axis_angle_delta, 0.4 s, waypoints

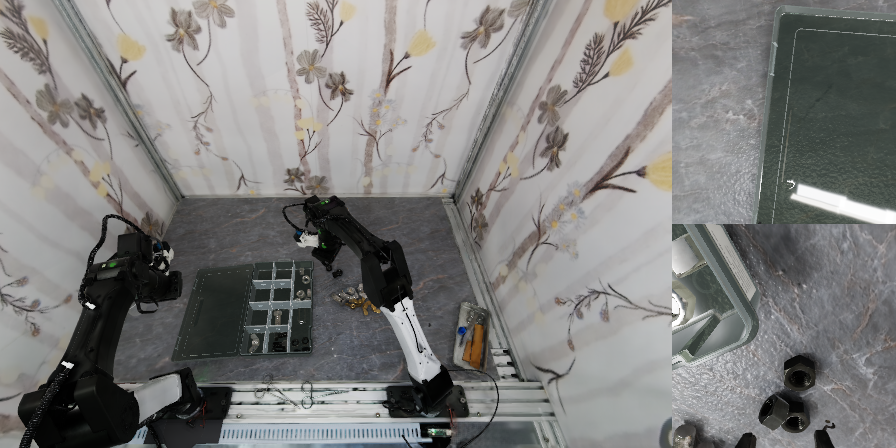R 393 -48 71, -1 2 -100, 91 -42 -2, 25. L 238 365 162, 32 5 -95, 16 -99 0, 20. Camera -130 -74 887, 64 0 -77, -1 -100 0

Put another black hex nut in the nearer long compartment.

right position: 0.6 -0.4 0.4; rotation: 0.27 -0.96 -0.04 1.0; gripper: 2.5
left position: 0.0 0.0 0.0; rotation: -1.00 0.03 0.04 0.3; gripper: 2.0
